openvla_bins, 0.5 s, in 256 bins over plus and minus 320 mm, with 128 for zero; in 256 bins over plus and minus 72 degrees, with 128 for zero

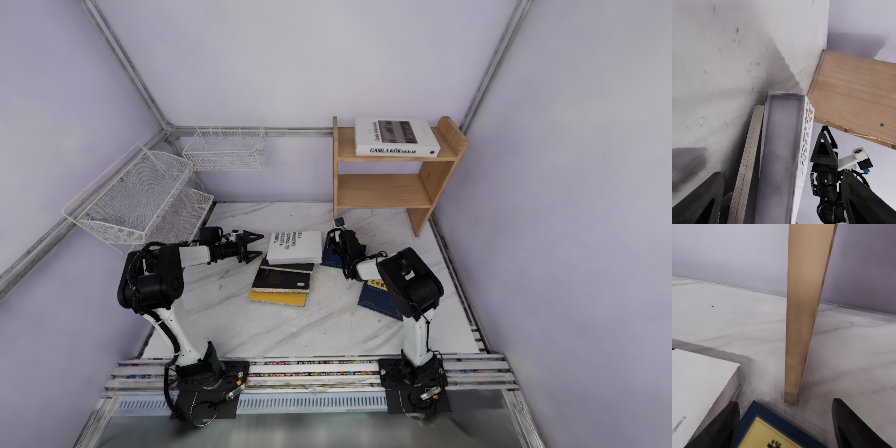R 2 41 888, -30 -46 84, 94 -26 20, 63. L -318 87 877, 79 -11 60, 25 -84 -49, 79. Camera 795, 1 -63 -77

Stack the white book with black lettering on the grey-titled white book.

129 142 141 121 130 125 173 128 128 128 128 128 128 221
